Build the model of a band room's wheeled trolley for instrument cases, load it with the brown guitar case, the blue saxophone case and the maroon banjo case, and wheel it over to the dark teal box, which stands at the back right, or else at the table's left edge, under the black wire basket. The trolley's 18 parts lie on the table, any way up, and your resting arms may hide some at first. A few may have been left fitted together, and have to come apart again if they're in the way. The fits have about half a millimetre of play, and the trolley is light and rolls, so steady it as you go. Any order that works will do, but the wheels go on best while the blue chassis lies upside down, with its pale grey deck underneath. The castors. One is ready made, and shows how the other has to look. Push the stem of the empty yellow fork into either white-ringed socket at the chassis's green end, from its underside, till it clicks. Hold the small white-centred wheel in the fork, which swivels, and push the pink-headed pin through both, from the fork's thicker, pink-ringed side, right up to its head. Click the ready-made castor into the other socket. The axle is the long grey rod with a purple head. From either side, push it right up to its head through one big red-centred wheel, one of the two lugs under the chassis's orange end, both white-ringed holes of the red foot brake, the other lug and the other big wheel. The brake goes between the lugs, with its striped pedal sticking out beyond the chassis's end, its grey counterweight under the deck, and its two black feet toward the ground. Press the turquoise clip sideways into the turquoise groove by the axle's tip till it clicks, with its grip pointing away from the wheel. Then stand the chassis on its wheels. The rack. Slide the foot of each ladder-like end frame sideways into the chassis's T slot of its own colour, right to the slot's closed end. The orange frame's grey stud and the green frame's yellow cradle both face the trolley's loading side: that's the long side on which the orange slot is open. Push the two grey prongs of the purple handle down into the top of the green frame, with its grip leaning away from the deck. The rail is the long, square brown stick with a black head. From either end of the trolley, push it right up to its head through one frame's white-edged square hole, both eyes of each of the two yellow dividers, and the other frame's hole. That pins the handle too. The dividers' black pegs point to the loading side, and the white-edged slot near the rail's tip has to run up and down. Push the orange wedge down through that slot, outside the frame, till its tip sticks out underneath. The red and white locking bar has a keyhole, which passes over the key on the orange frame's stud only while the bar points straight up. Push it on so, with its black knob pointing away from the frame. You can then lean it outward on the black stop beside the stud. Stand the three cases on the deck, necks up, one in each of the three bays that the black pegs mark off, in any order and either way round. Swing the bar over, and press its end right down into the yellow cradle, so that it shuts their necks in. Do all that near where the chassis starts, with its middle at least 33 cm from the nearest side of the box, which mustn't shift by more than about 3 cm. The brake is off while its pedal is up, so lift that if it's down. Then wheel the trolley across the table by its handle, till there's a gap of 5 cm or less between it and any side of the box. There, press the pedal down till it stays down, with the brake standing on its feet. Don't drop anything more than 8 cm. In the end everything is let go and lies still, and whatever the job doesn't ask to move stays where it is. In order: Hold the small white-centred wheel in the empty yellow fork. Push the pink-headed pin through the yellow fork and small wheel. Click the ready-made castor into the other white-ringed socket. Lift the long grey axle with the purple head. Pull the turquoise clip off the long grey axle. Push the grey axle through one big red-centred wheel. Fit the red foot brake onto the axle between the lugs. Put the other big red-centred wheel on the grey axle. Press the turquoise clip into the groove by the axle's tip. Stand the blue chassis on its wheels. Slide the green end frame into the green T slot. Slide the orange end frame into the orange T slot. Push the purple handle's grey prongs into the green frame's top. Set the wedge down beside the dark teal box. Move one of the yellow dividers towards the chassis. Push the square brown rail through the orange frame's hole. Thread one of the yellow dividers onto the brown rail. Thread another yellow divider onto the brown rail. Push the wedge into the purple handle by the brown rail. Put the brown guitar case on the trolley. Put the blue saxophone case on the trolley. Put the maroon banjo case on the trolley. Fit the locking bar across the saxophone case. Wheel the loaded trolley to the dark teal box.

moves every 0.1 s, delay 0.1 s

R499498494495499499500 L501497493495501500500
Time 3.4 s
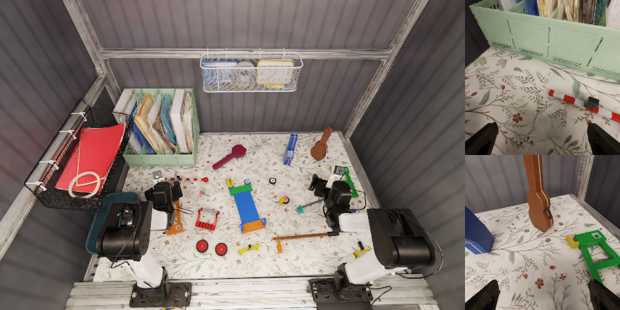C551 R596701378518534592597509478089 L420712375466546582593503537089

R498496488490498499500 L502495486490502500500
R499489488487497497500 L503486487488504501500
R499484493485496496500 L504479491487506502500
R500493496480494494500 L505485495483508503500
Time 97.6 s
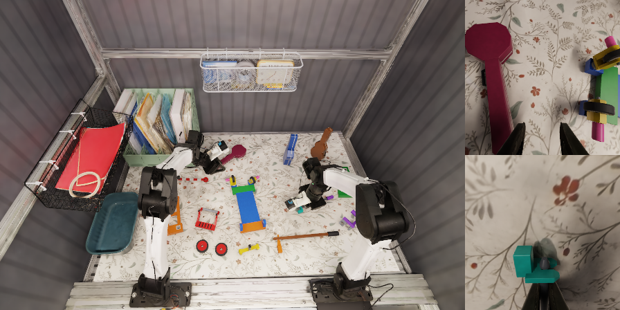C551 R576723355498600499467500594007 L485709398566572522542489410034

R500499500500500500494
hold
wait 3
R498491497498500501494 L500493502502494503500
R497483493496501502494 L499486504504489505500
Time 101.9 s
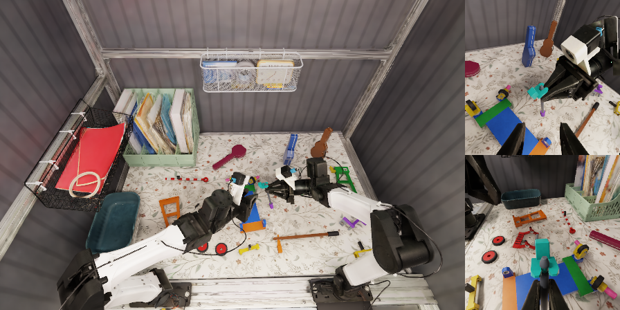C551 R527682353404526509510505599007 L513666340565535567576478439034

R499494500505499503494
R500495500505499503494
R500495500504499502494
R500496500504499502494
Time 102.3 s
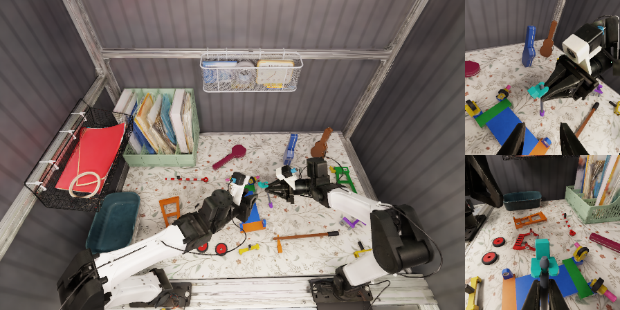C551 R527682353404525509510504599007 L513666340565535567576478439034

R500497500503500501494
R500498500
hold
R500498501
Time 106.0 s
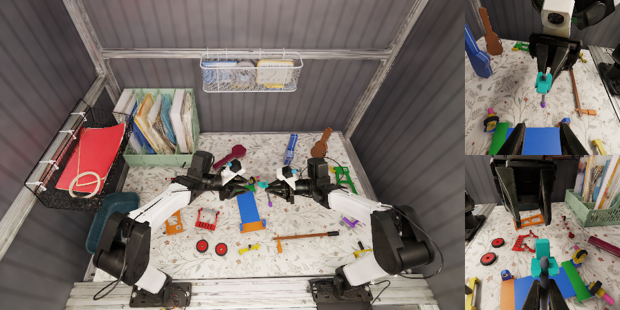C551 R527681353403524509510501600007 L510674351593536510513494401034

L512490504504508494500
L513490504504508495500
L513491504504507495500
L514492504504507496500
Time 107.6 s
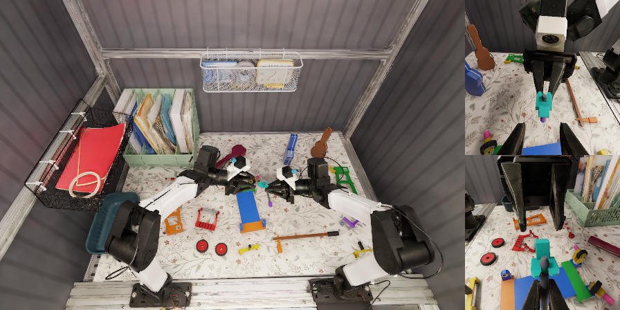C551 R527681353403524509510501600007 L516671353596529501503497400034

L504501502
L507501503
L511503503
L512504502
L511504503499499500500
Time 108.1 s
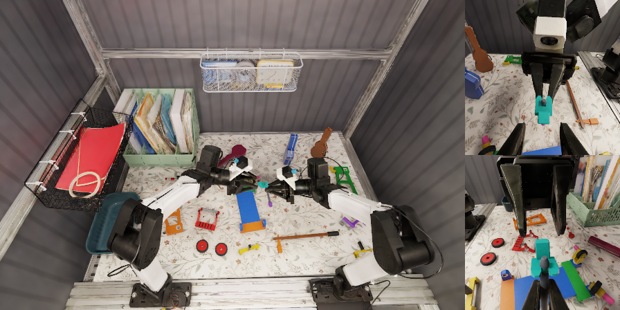C551 R527681353403524509510501600007 L519672353596529499500497400034

L507503504
L505503505499497501500
L506503504499497501500
L507504503
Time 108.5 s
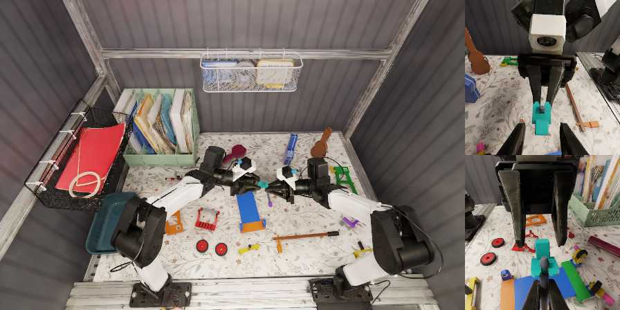C551 R527681353403524509510501600007 L521672353596528498499498400034

L508505503498498501500
L506505504498498501500
L503503505498497501467
L501502504499497501467
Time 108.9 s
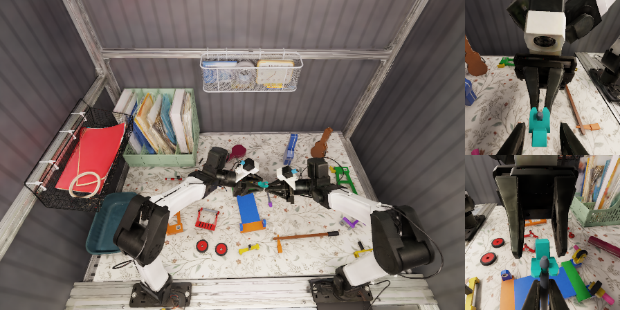C551 R527681353403524509510501600007 L523674352596528497498497400014

L500501504499497501487
L500500502499498501489
L500501502499498501489
L500500502499498501489
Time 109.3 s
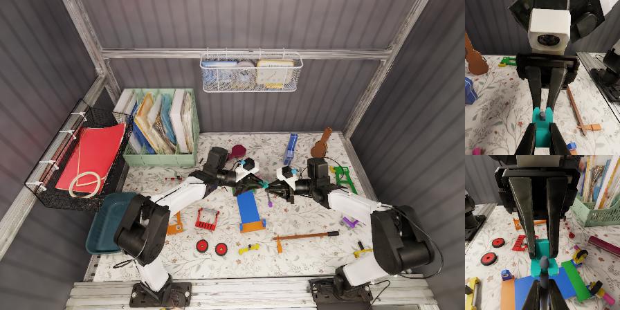C551 R527681353403524509509501600007 L523674353596528498499497400012

hold
hold
hold
hold
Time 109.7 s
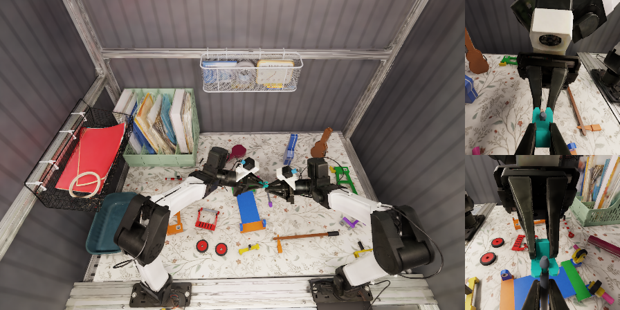C551 R527681353403524509510501599007 L523674353596529499500496400012

hold
R501499499 L499500500
L498501500
R502499499 L496502500
R502498499 L494503500
R503498499 L492504500
R503497498 L491505499
R503497498 L491505498
R504496498 L489507499
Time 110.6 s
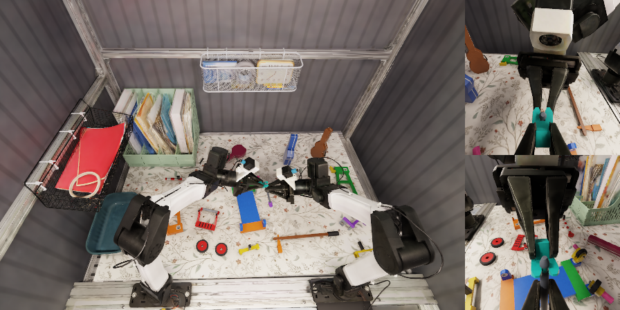C551 R527681353404525510510502599007 L523674353596529499500496400012

R503496498 L489506499
R503497498 L489506499
R503497498 L490507498
R503497498 L490507498
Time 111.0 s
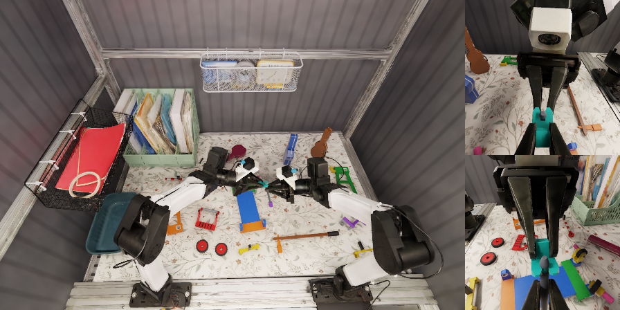C551 R527681353404525509510502599007 L523674353596528499500497400012

R503497498 L490507498
R502497498 L492505498
R500499498 L497500496
R500502499 L501497495
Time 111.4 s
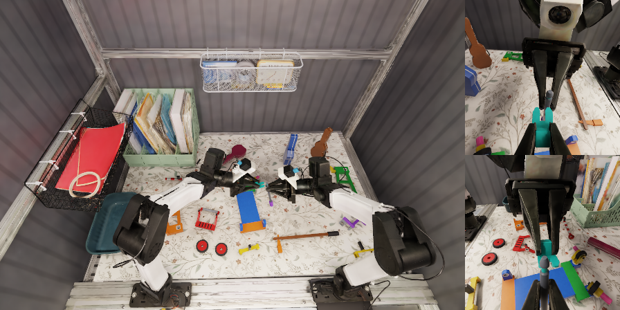C551 R528679352403523508508500600007 L520677354595530500502495400012

R501505500 L502496495
R501504501 L502496496
R501504501 L501498497
R500504501 L501499498
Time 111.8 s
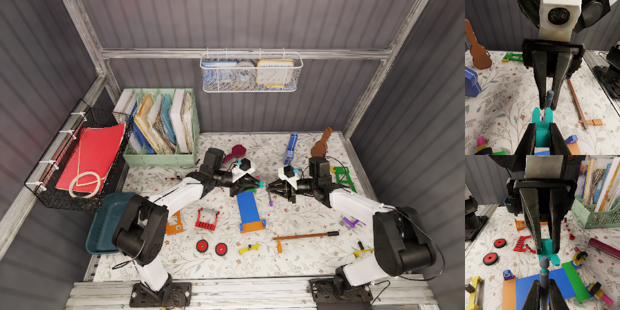C551 R528680352403523508508501600007 L520676354596529500501496400012

R500503502
R500503502
R500503502
R500503502
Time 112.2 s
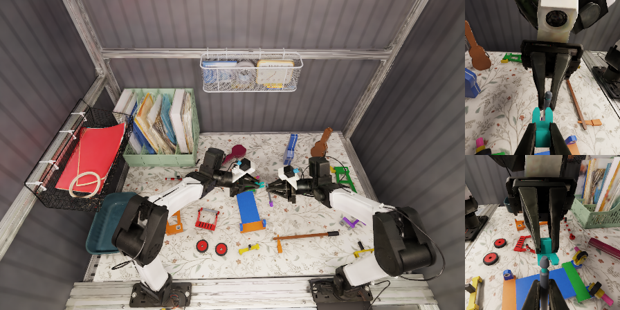C551 R528680352403523508508501600007 L520675354596529500501496400012

R500503501
R501511503496504493494 L499495499499500502490
R502518505492507487494 L497490498498500503490
R502518506491508481494 L490489502501499506490
R502515507492507479494 L483486509506498508490
R501514502493505478494 L473498515509498511490
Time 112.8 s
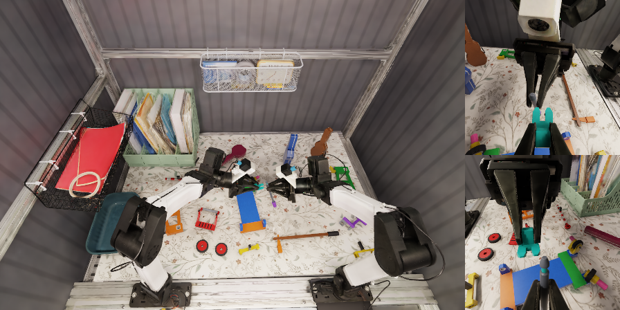C551 R529682356408536514516504599007 L519674352594533497499494400012

R503516498493504478494 L465512520509497514490
R505518495494503481494 L467520518507497514490
R506517493494502482494 L468527516505498514490
R506514493495501483494 L468533516504499515490
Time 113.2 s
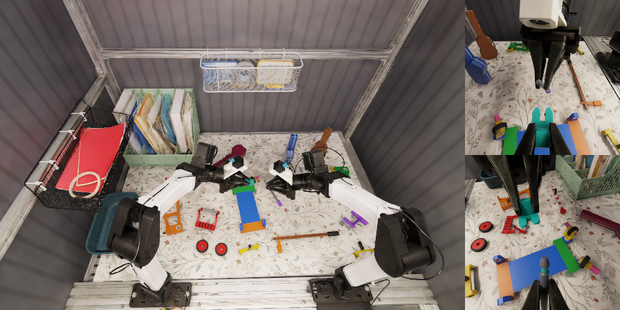C551 R529684356415551516521505598007 L510675356591541502502502400012

R506510494496500484494 L465537519504499516490
R504508494497500488494 L473531516503499513490
R505510494497500488494 L473532513502501513490
R504512494496500487494 L471533512501503513490
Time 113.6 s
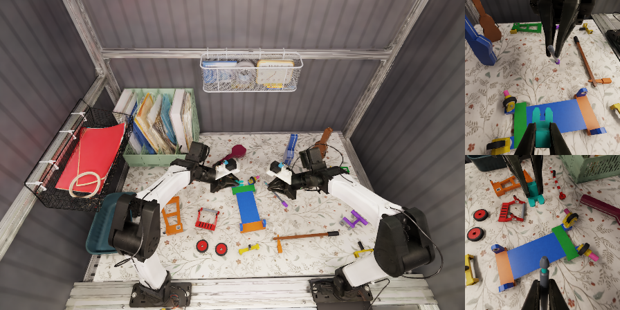C551 R531686355424563515523504597007 L500683359586551505502506400012

R504510496497499486494 L465537514501503515490
R503507496498499489494 L470532511499502512490
R504511496497499488494 L470533506498504512490
R505514496497499487494 L469533505498506512490
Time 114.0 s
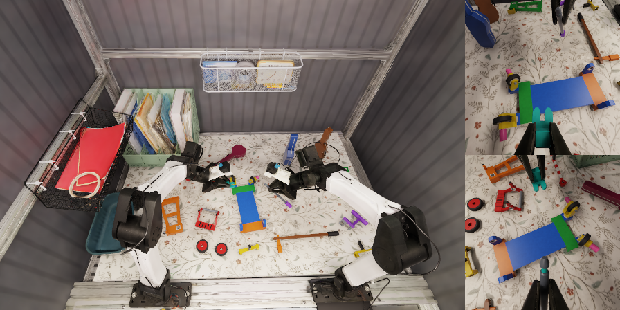C551 R532687355432571515524503597007 L492691363580559503498507400012

R504515497497499486494 L464537507498507513490
R503512497497499489494 L470531505497505511490
R504514496497499488494 L472533504496506510490
R505518497496499487494 L472534505496507509490
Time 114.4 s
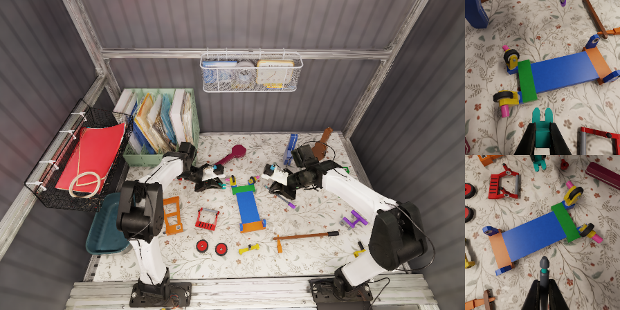C551 R533690356439578513525503597007 L484698365576565500494508401012

R504520497496499486494 L470537508496507509490
R506524496495499483494 L469544509495506509490
R508526495495499481494 L472546508494506508490
R507520496496499484494 L481537504495505506490
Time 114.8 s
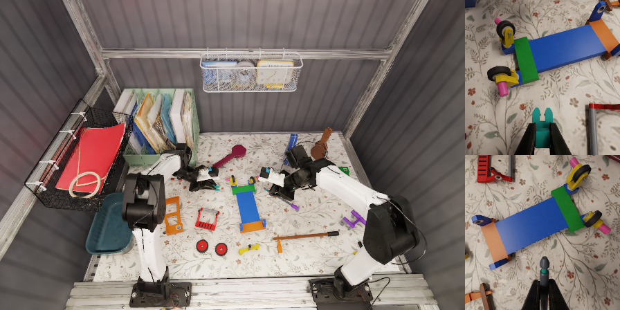C551 R534697356452587510525503597007 L476708370571570495487507401012

R510521495496498483494 L487535499494503504490
R511522495496498481494 L490534495493501503490
R512524494495496478494 L492528495493501503490
R514525493495496476494 L493524495494500503490
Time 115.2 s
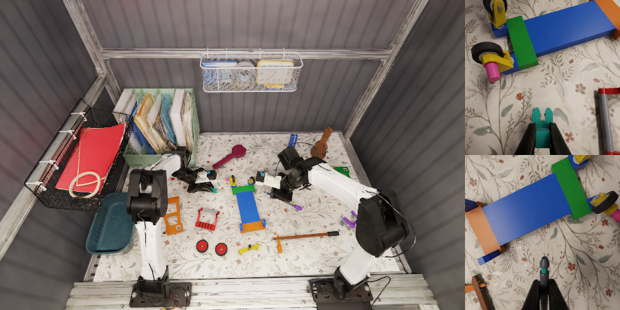C551 R536702356464593507525502597007 L474715371570571493484505401012

R515523493496495476494 L493517495495500503490
R516521493496495476494 L494513496495500502490
R513520494497495479494 L494513495495500502490
R511519496498495481494 L494513494495499502490
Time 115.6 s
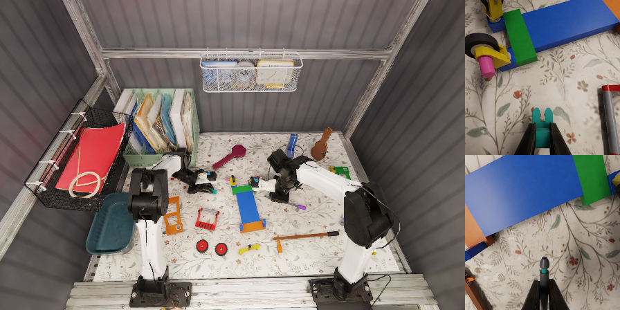C551 R538709356484599504522500598007 L474717371569572492484505401012

R508520496498495486494 L494512495495499502490
R505518497499496490494 L496508495495499502490
R503515498499496493494 L498505496496500501490
R502513497499497495494 L500502496
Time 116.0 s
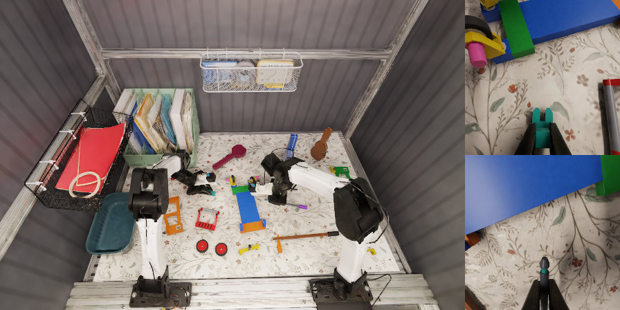C551 R540714356496600503519498598007 L472720370568573490484501401012

R502514494498497495494
R503514492497498496494 L501497501
R504515490496498496494 L501497501
R505516488495498496494 L501498502
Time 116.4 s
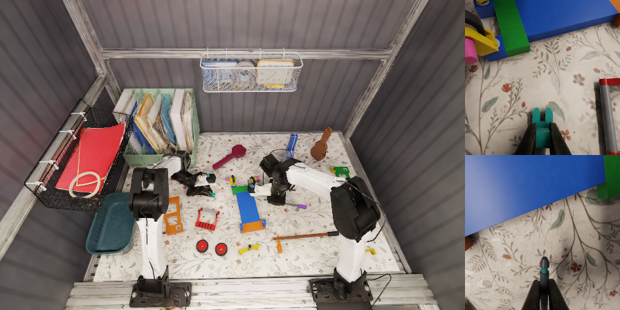C551 R539716357497600503518497598007 L472720369568572488484499401012

R506516488495498496494 L501498502
R505514489496498496494 L501498502
R504511490496498496494 L501498502
R504509491497498497494 L501498502
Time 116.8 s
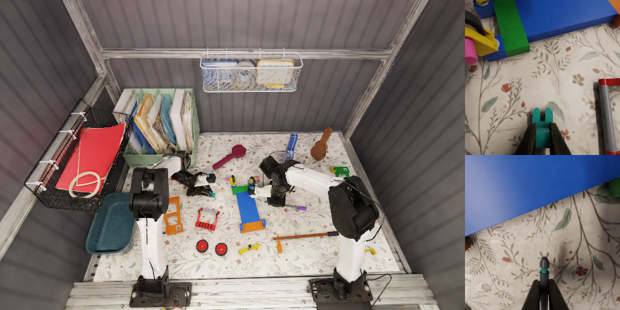C551 R540718356498600502518498598007 L472720369568572488484499401012

R504508491497498497494 L500498502
R504508491497498497494
R504507491496498497494
R503506491497498497494
